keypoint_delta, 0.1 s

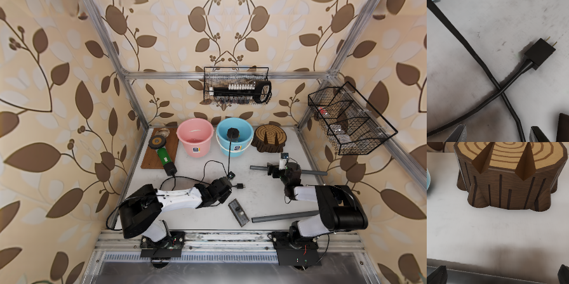R 364 815 496, -2 46 89, 100 -1 2, 93. L 47 815 352, 33 78 54, 74 14 -66, 54. Camera 888, 0 77 63, 100 1 0

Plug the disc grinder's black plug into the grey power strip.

R500500500 L520498528516503447554512468
